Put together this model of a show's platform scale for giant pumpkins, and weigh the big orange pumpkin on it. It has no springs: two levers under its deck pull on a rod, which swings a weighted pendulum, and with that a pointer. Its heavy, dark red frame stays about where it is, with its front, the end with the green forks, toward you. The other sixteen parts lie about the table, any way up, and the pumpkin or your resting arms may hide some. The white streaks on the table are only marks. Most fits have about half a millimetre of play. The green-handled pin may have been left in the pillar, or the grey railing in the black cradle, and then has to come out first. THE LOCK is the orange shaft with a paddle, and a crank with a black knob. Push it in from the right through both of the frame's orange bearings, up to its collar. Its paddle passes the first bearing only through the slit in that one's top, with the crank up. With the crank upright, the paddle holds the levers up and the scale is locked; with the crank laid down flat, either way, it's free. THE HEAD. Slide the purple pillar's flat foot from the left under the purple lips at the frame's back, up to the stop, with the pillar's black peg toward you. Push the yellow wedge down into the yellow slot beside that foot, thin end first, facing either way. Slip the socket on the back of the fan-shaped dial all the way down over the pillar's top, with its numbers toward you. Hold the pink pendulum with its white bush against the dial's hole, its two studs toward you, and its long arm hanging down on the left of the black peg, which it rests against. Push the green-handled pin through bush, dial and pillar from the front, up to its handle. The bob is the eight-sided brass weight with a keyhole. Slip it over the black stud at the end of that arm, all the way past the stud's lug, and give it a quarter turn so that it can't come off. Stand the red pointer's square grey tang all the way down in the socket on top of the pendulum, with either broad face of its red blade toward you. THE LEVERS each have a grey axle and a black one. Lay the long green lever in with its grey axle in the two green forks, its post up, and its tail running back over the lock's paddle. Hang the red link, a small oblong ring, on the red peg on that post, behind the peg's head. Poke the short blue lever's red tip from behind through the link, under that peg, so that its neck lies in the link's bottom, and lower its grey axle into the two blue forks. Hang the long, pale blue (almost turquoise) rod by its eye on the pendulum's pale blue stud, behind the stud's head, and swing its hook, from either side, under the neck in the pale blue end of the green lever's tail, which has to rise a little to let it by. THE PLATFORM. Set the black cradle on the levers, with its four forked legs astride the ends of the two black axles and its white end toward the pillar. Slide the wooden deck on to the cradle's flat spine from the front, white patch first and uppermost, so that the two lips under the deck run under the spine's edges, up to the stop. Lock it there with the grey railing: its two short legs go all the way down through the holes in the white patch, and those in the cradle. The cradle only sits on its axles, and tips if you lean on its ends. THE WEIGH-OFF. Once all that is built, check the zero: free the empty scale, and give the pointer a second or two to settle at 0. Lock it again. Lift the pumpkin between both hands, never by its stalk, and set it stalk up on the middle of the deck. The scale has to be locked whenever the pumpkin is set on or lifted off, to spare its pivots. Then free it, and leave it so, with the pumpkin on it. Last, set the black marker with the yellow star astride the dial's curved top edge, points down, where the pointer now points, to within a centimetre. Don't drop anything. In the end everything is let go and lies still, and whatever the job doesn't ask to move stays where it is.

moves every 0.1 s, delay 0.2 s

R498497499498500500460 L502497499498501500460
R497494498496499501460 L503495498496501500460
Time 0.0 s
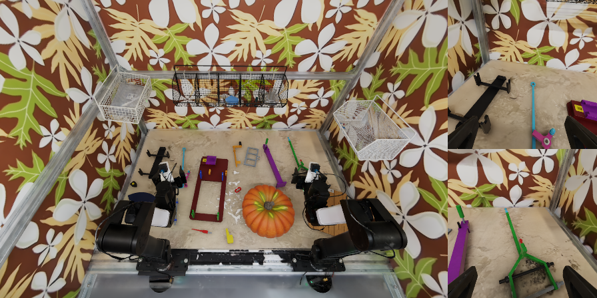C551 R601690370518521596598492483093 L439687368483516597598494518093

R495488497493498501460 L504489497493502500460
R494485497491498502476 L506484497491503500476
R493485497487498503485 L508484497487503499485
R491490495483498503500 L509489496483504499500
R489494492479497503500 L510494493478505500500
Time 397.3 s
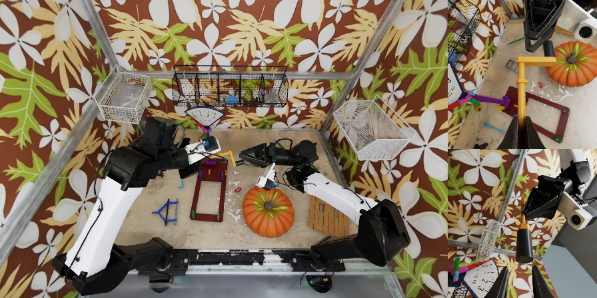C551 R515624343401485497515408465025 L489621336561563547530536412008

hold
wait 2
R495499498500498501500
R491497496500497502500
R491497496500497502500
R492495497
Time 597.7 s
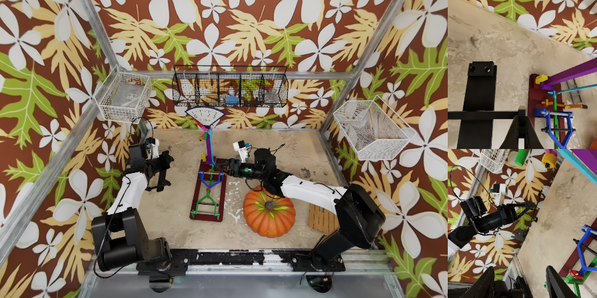C551 R495660351406519528529588538056 L441675372533560573587450502006

R494483483486514510500 L520467471499495478495
R495483485487513509500 L518470474499495480495
R494482483486513510500 L519467474499495479495
R494484483484515510500 L520466473499495477495
R496488486487513508500 L516472477499495480495
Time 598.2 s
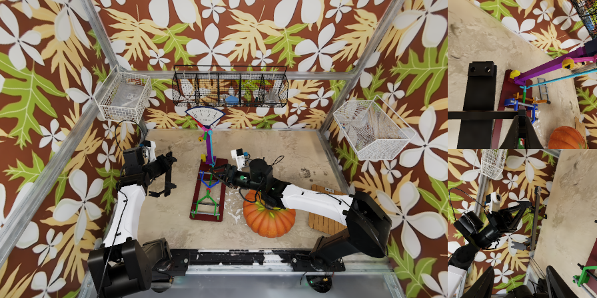C551 R490655342408517534524595519056 L448664363542550576573432505006

R496490487486513507500 L517470477499495478495
R497491489485514507500 L519469477499495476495
R494491491487512506500 L521466476499494473495
R492489493490510506500 L522462476501494472495
R489487506495509506500 L520463480502493471495
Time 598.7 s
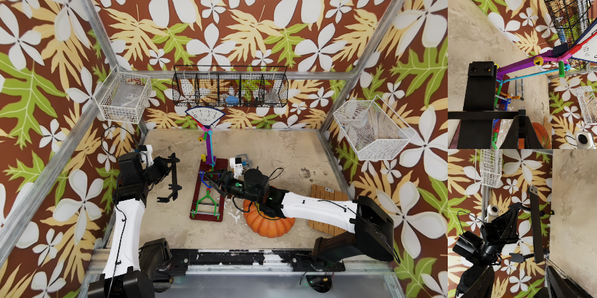C551 R485654333411518541519598499056 L455654355549539578552415509006

R486489516498508505500 L518465484502493471495
R488494515500506503500 L511473491502494479495
R493497510500504502500 L507473494503492479495
R498493506501503502500 L504474495503491479495
R498489505502503503500 L503477495504492482495
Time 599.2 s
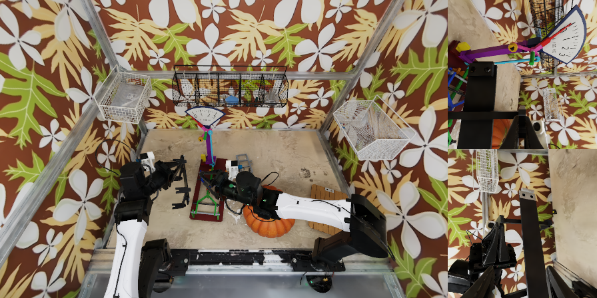C551 R481654335413519545517598492056 L462646348554524581525404511006

R498489504502502503500 L502475496505492481495
R498490504502502503500 L502476497505491481495
R499492504502502502500 L502478497504492482495
R499495503 L500477497505491482495
R499497502 L498478499506491481495
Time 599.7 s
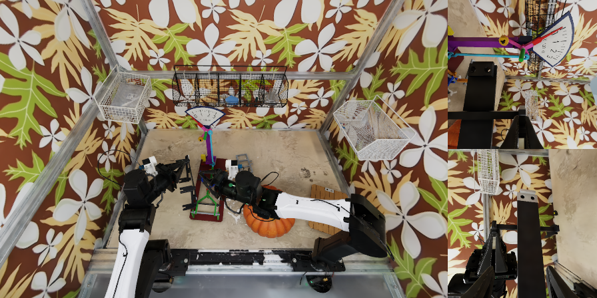C551 R481652336413517546515599493056 L467643346555513583504401513006

L499483499505492485495
L499485500505493489495
L497484501506493492495
L495484500506494494495
L494485500505494496495
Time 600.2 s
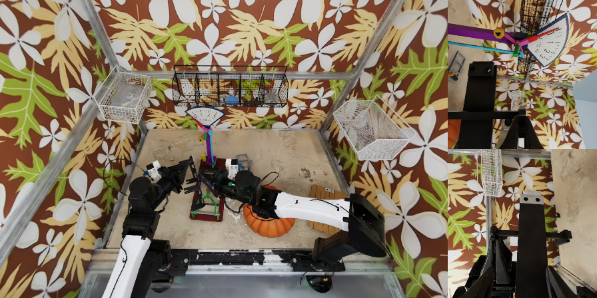C551 R481651336414516548514599493056 L469642345552504585490401511006

L494483499505495497495
L495483499505496497495
L495483498505496497495
L495483498505496497495
L496486498505497498495
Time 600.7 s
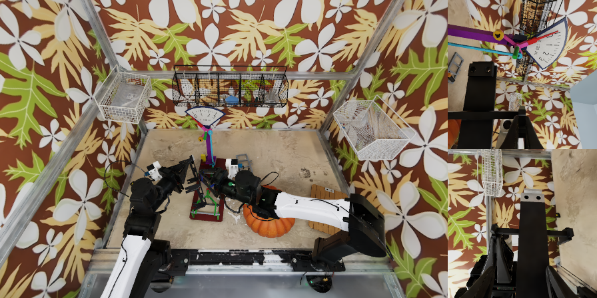C551 R481651336413516548514599494056 L469642346550504586488401511006

L497488499504498499495
L498491499
L500494500
L500496500
L500496500
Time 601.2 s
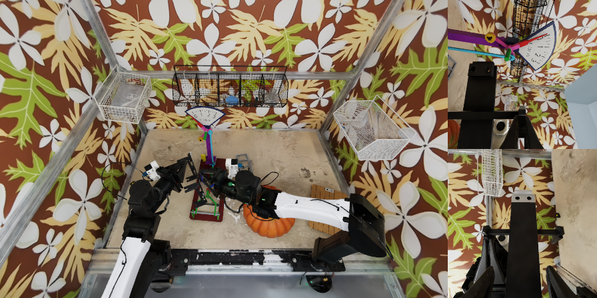C551 R481651336413516548514599494056 L468639346548499588486401507006

L501498500
L501499500
hold
hold
R494501499
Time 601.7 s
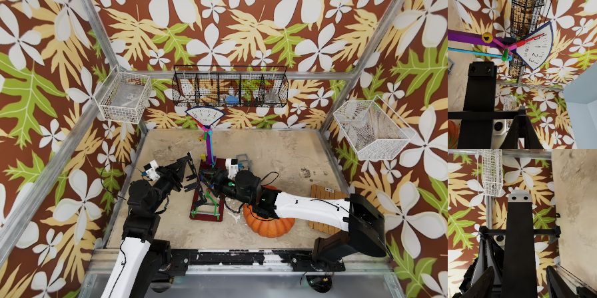C551 R481651336413516548514599494056 L468638346547498588486401506006

R488501498
R488501498
R490501501
R494501505
R494501507
R497502506
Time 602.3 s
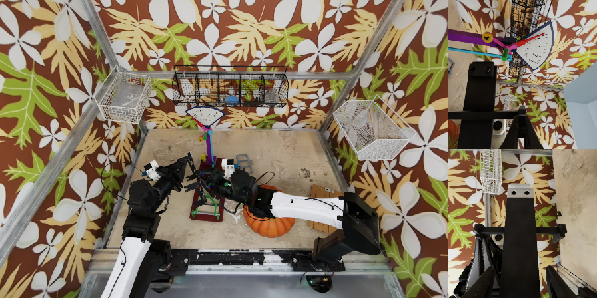C551 R477651336413516547514599494056 L468638346548499588486401506006

R496502505
R495501505
R494500506
R496500505
R499500503
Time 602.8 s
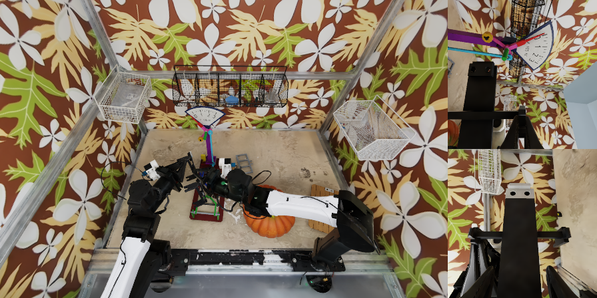C551 R474652337413516546515599494056 L468638346548499588486401506006

hold
hold
hold
R500500501500501501460
R500500501500501501460
R500500501500501501462
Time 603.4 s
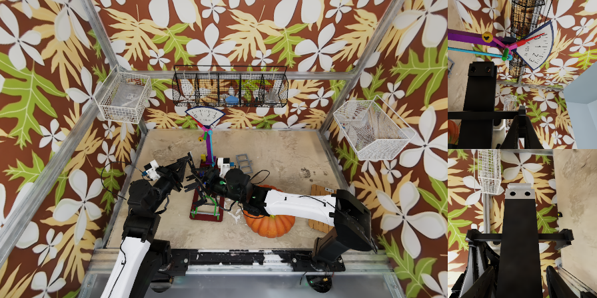C551 R474652338413516547515599494039 L468638346548498588486401506006

R501500501500501500461
R501500501500501500461
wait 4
L500501500499500500515
L500501500499500500515
L500501500499500500512
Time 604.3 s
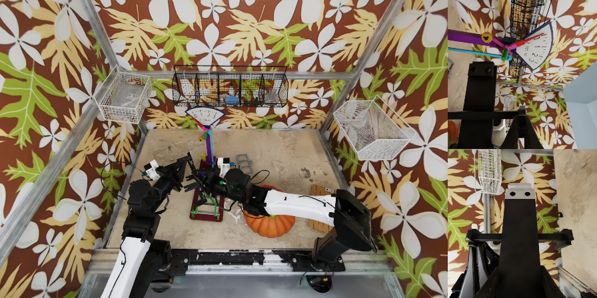C551 R474652338413516547515599494039 L468638346548498588486401506007

hold
R499500498 L500502500
R499501498
R499500498
hold
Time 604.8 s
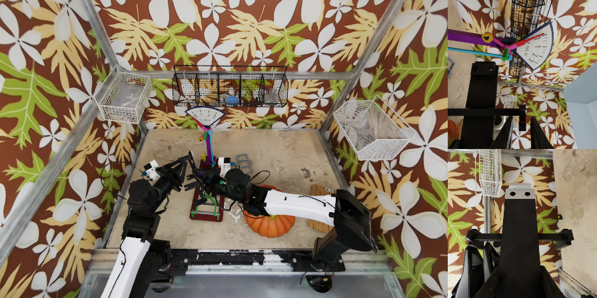C551 R474652339414516548515599494039 L468638346548499588486401506019

hold
R499501498
hold
L493500489
R500500500 L486501479
R501503502500500496490 L483503475
R502506504501501492490 L486507474
R502511504503502485490 L495514484494504498500
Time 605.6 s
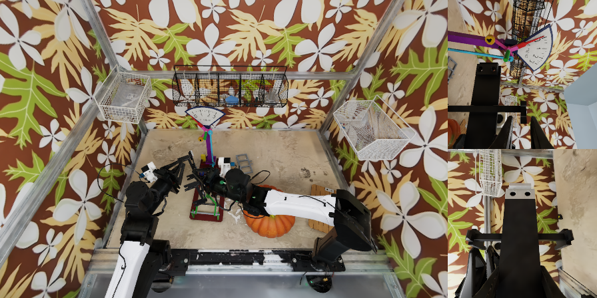C551 R474652338414516548515599494039 L463636341545496589486401503019

R503512505504503480490 L499521492490505496500
R504516507505505475490 L501522497485506491500
R508521511506507472490 L500521498483506488500
R510526511506507470490 L497524501480506485500
R512528510506507469490 L496527504479506483500
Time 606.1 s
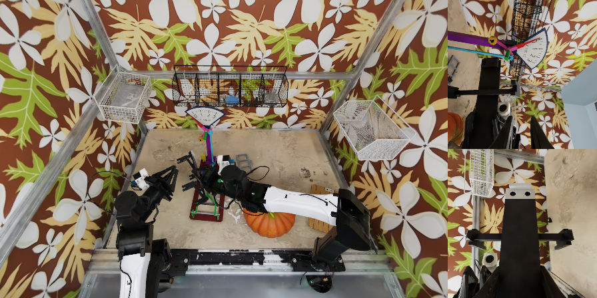C551 R474654341419528551531595497039 L460639337546501589482402511019

R513528510506507468490 L495533507478506482500
R514525510506507468490 L496539508478507482500
R515524509506507469490 L496546510479507482500
R516523508506506470490 L495552510479506482500
R516520506505505475490 L497541507485505486500
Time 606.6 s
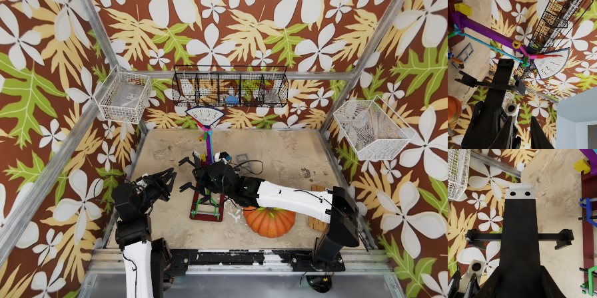C551 R475660344434548558559581500040 L457650341551514585466413535019

R516519506505505475490 L496535506487504487500
R516517507505506475490 L496535507489504487500
R514513506505505478490 L495534507490504489500
R515514506505505477490 L495539507488504488500
R517515506505506475490 L495537507488504488500
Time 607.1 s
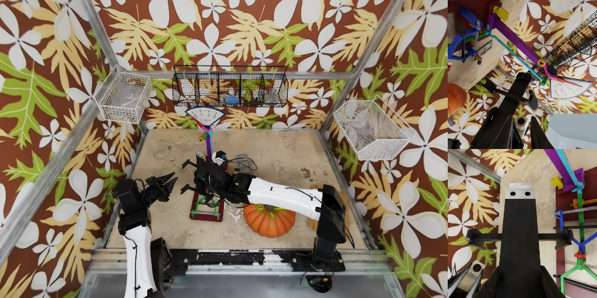C551 R477666347450559563576565500040 L454666345557523579454430554019

R516512506505505478490 L496533505490503489500
R517514505505505476490 L496536504489503488500
R520516506506506473490 L496537504488503487500
R517512506505505477490 L497531502490503488500
R519513505506505475490 L498531501489503488500
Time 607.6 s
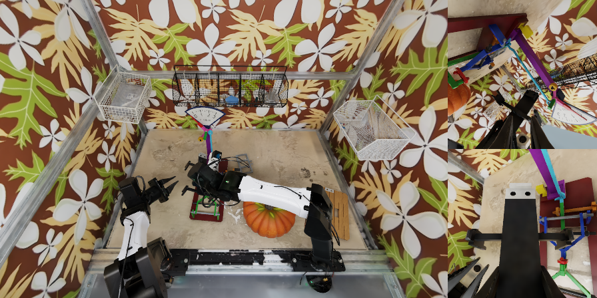C551 R478670349465566567588548499039 L451680350563528573447447566019

R522513505506506473490 L499529500489503487500
R521512507507506471490 L499528500488503487500
R522514506507506470490 L499521499490503488500
R524514505506506470490 L500507499496502493500
R525512504506506471490 L501501498499502495500
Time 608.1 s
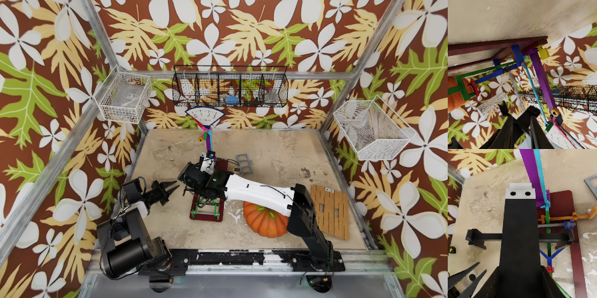C551 R479675352483568571596528496040 L450693351568531566442468575019

R525515504505505476490 L502499496500501496500
R526519505505504480490 L502499496500501496500
R523524503504504484490 L502500496499501496500
R519528503504503487490 L502501495499501496500
R515527503504502490490 L502501496498501497500
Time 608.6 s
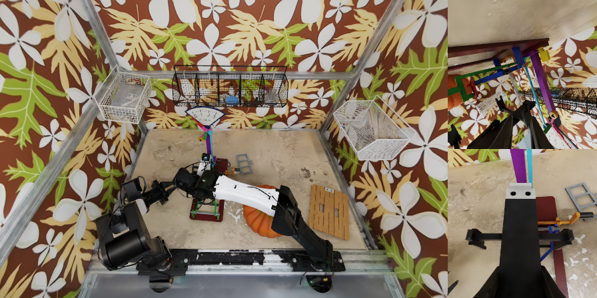C551 R482682353499568573599509493040 L449693352569530565443468575019

R513523504504502492490 L502502496498500497500
R511516504504502494490 L502502497
R509510504504502495490 L501503497
R510509503504502494490 L501503497
R511509503504502493490 L501503497
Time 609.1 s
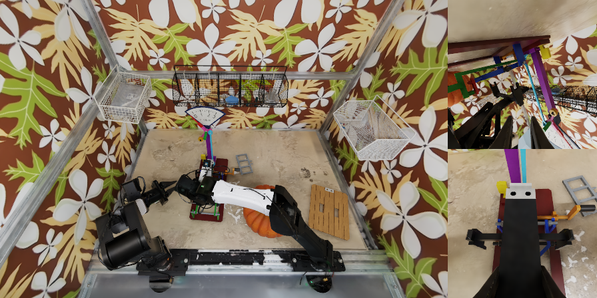C551 R483690353501569573600506493040 L449692352570528565442469576019

R512509503504502493490 L501503498
R513510503503502492490 L501502499
R514512503503502492490
R513511503503502492490
R514510502503502491490
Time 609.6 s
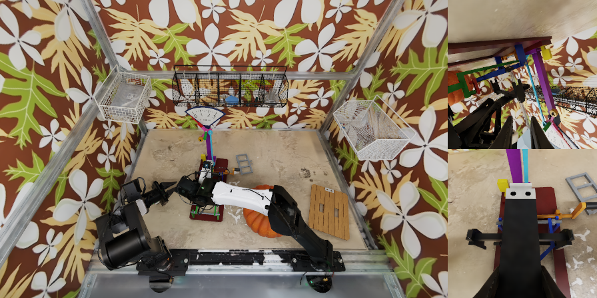C551 R482692354500568573599508493040 L450693351571529565442471576019

R513506502503502492490
R514505502503502492490
R514505502503502491490
R514505502503502491490
R513504501502501492490
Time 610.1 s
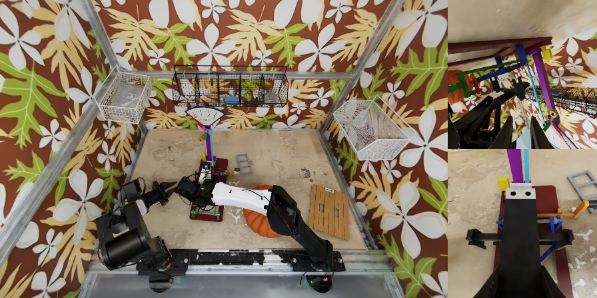C551 R482694354500568574599508493040 L450693351571529565442471576019

R511503500501501494490
R507501500501501496490
R503499500
hold
hold
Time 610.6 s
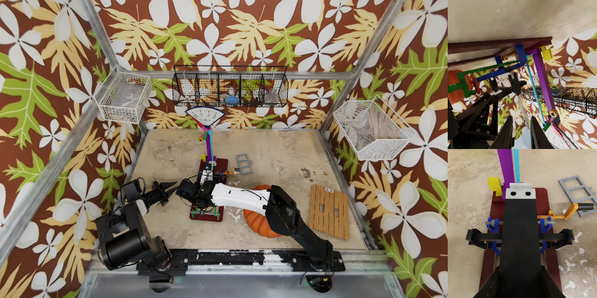C551 R486695354506566575600501491040 L450693351571529565442471576019

hold
R498499500
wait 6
R497499498500499500490
R495499496
R495501497501498499490
R496502496
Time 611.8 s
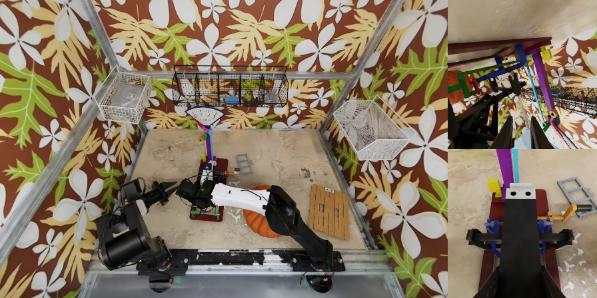C551 R486695354506565575600501491040 L450693351570529565442471576019

R497503496
R498505496
R499505497
R499505498
R499504498
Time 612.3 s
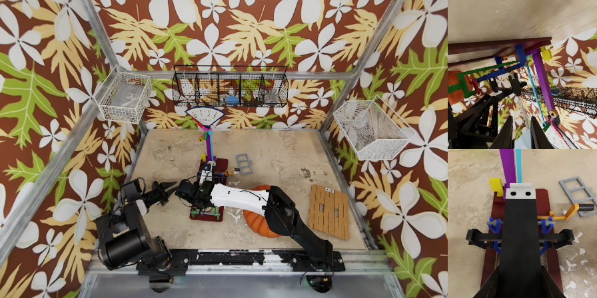C551 R485695354506565575600501492040 L450693351570529565442471576019

R500504498
R500504498
R500504498
R500504497
R500503498
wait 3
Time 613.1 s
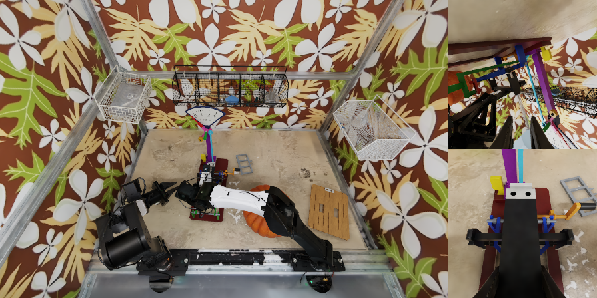C551 R484696353505565576600500493040 L450693351570529565442471576019

hold
R502500502
R503500504500501500490
R503500504
R503499505
R502499503
R502499503
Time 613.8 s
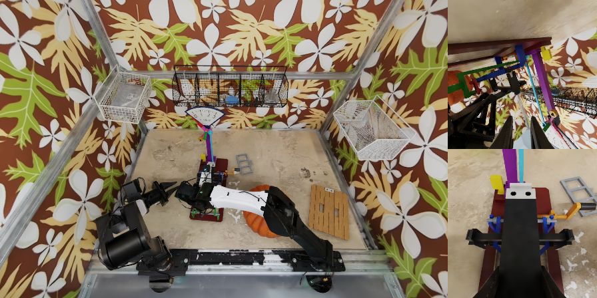C551 R485697353506565576600500493040 L450693351570529565442471576019

R501498502
R501498502
R501498502
R501498502
R501498502
R501498502
R500498501
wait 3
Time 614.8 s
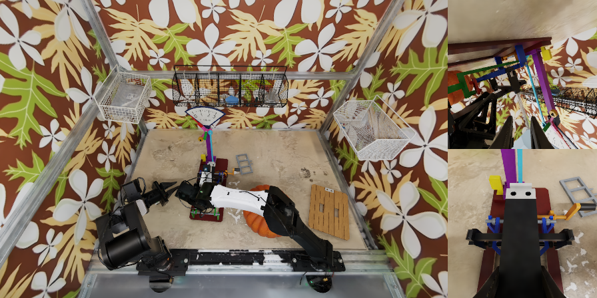C551 R485697354506565576600500493040 L450693351570529565442471576019

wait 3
R499501499
R498503497
R498506497
R498508498
R499510499
R499513499
R500513499
R501512499
R501511499
R500510498
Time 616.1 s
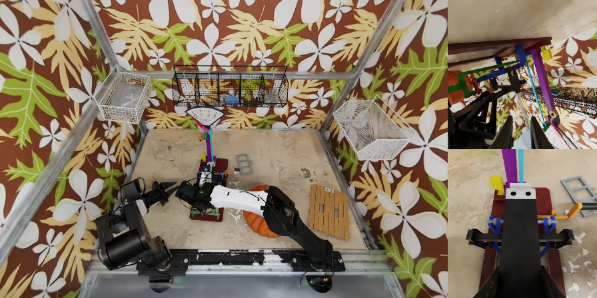C551 R484697354505565576600501493040 L450693351570529565442471576019

R500510498
R500510498
R500509499
R500507499
R500503500
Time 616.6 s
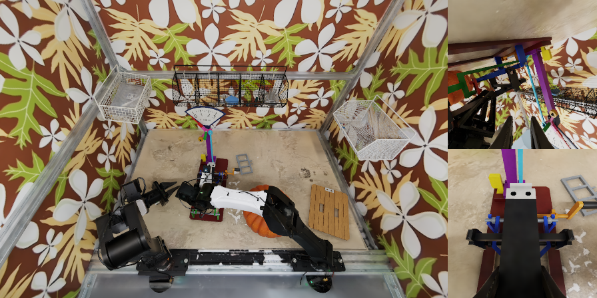C551 R485699354506565576600500493040 L450693351570529565442471576019

hold
hold
R501500500500500500521
R500500500500500500521
R500500500500500500520
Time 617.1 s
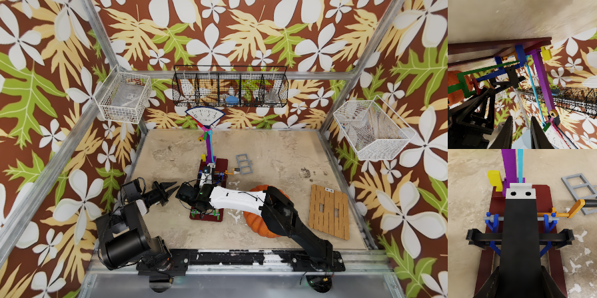C551 R485700354506565576600499492040 L450693351570529565442471576019

hold
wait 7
R500495493
R500490487
R499485482
R497480479
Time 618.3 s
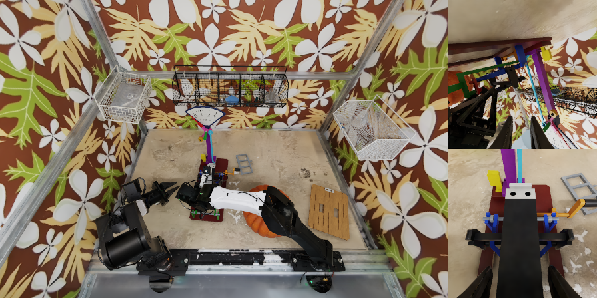C551 R485700354506565576600500492059 L450693351570529565442471576019

R497471481
R499465486
R508460495501502502500
R516456502500503502500
R524454506500504503500
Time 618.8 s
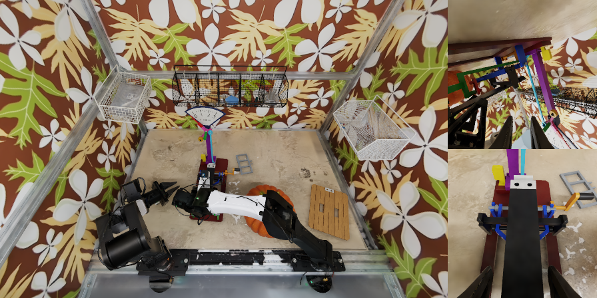C551 R484696347507565575600497493059 L450693351570529565442471576019

R528451506500504505500
R537455507500505505500
R545465505499504503500
R545475502498503502500
R543480500497502503500
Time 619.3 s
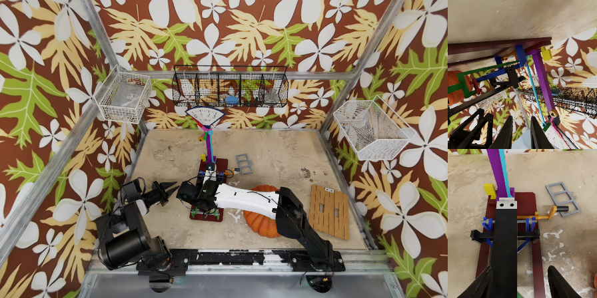C551 R494684349510565575599498489060 L450693351570529565442471576019

R541481500497502504500
R541483499497501505500
R542484498498501505500
R542487497498500505500
R540489497498500505500
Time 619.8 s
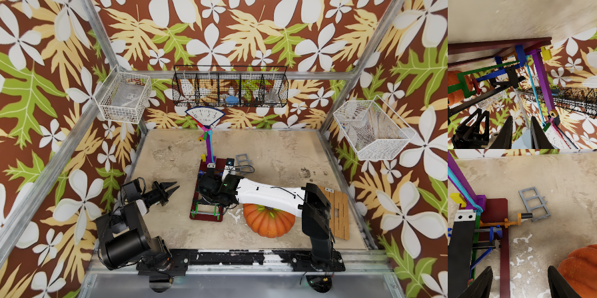C551 R514680350516567573598496483060 L450693351570529565442471576019

R540491497497500505500
R539493496497500505500
R540494495497499505500
R540496494498499505500
R540497494498499505500
